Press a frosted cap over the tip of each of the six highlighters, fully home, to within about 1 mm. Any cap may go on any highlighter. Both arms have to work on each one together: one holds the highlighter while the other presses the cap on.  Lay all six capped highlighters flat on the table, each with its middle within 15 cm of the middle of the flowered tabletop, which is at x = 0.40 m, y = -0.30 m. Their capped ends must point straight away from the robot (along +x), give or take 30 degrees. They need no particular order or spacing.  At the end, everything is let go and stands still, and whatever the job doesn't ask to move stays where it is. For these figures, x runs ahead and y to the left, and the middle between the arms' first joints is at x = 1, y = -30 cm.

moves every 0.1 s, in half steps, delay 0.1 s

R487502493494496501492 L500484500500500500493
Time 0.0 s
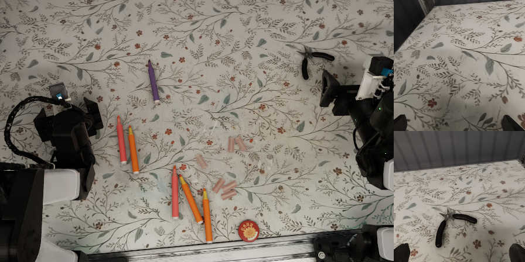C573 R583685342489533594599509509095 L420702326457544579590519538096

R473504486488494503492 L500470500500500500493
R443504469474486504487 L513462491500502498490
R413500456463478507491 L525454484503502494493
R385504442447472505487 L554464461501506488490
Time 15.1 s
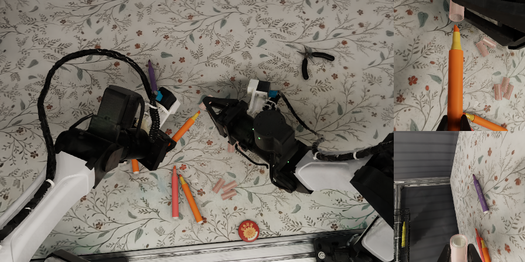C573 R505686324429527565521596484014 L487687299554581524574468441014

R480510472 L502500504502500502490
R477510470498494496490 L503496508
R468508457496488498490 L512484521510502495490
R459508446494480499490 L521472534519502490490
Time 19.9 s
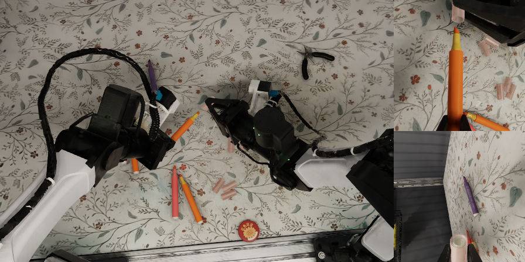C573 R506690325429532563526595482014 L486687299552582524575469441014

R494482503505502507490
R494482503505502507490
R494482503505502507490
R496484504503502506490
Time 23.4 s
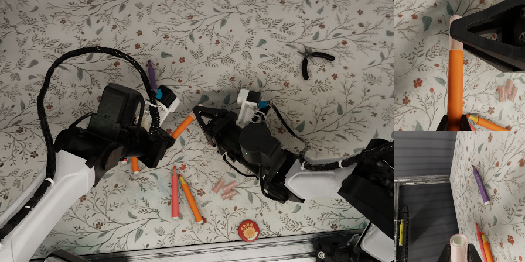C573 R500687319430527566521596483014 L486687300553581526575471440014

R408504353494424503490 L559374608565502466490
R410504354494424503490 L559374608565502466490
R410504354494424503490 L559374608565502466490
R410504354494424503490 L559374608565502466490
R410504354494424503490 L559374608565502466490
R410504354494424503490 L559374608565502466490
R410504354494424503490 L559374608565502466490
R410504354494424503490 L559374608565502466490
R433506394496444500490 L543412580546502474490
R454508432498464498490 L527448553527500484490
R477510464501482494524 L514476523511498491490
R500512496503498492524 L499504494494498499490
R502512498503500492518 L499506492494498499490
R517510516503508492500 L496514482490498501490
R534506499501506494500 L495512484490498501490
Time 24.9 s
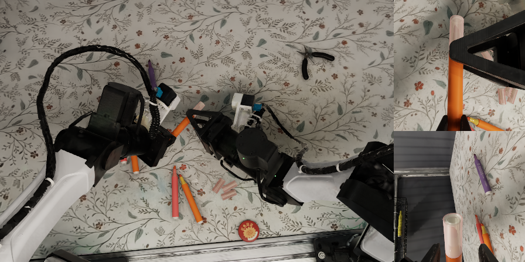C573 R497687316427527562522596485036 L487686301553580528575471440014

R550498480501506494500 L497512486492498501490
R559498469497504490500 L495518508493488505490
R557496465495502488500 L493524530495480508490
R542512459478496472500 L491538578499460516490
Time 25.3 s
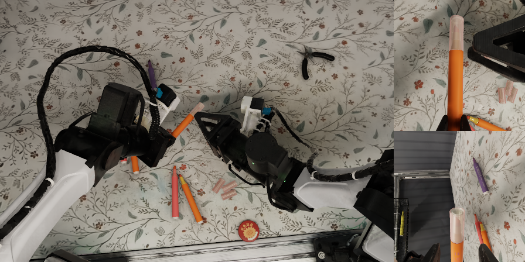C573 R502684313428526564522596485036 L486686301552581527575472441014

R536536451464490455500 L487550621504444522490
R532560433442484433494 L486556659510430529490
R529574416425480419494 L478556677515420533490
R537596399410480404494 L475550670517420532490
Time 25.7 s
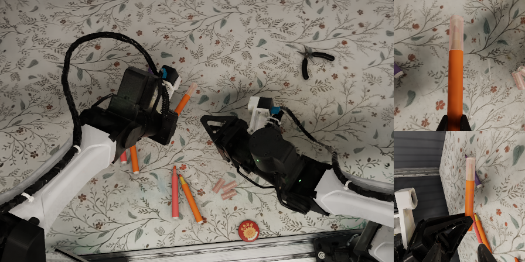C573 R504679309430543557536590475033 L486694318535586537589481459014

R557620381401480391500 L472546656517422530490
R572634372398484385495 L470546608514438523490
R582636367398488383500 L472548570511454517490
R591622376409494394500 L473552530505470510490
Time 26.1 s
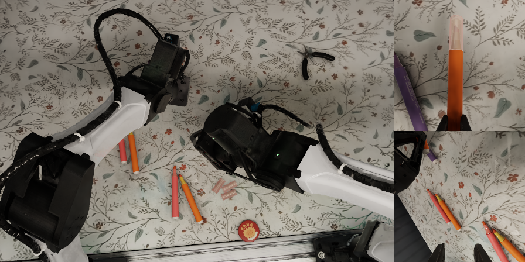C573 R500686299451583527568556453026 L486701340511586550599495486014

R596598388424498409500 L481554514503480508490
R588576413446500433500 L487548511504484504490
R574560436462502452500 L488548505502488504490
R560548455475502468500 L488542497500490504490
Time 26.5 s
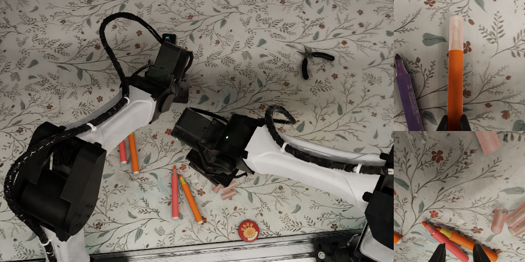C573 R506700288482598498582514444026 L484706344506585553600497493014

R547542468482502476500 L487540493497490506490
R543536472486502479500 L485538489495490506490
R540532473486502479500 L485538487493492505490
R540530473486502481500 L485538487493492505490
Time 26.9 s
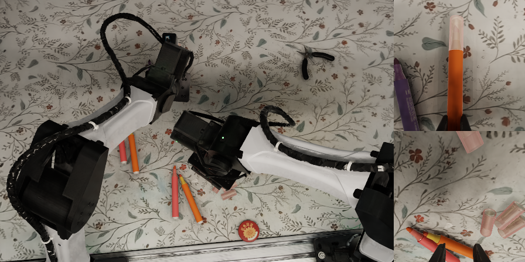C573 R507702286486599495582509444026 L485706345506584554600497494014

R540530473486502481500 L485538487493492507490
R540528473488502481500 L485534487493492505490
R540528473488502481500 L489522489496494504490
R538526475487500483500 L494508495
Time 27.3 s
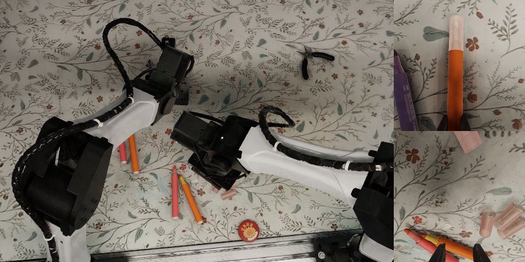C573 R508703286487599494582507443026 L483710344503585552600499496014

R530518481491500485500
R519508488495500492500
R510500495
R504500498
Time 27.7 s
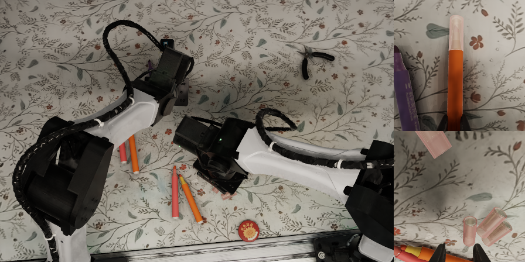C573 R512706284494599490582500443026 L483711343502585552600499498014

R502498500
hold
hold
R498504498 L500500498500500500517
R496512496 L500500500500500500517
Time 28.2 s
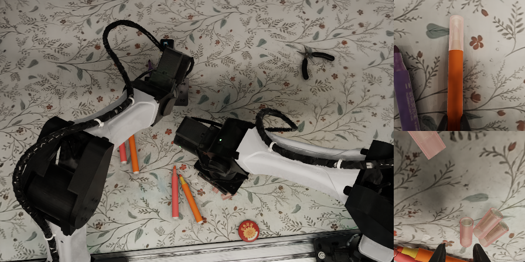C573 R512706283495599490582499443026 L483711343502585552600499498015

R494518495 L500470500500500500514
R490520499502502502500 L500438502
R490522503 L502420502
R490522503 L505398510
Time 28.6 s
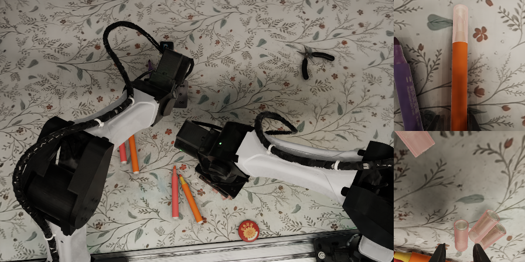C573 R513708282495599489582497443026 L482711341500587549600501498029

R490520503 L493396507508490497508
R490518505 L480406500508480497508
R490518505 L457440484506464499500
R492520503 L440466477506452499500
